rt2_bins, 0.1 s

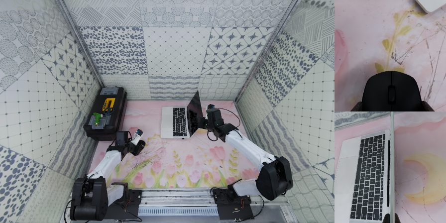R 391 -162 187, 71 19 -68, -3 -95 -30, 3. L 284 240 68, 50 -37 -78, -57 -82 2, 56. Camera -105 61 907, 63 -1 -78, -1 -100 0

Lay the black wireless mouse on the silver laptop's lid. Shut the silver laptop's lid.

0 125 117 128 126 128 131 255 128 128 128 128 128 128 213
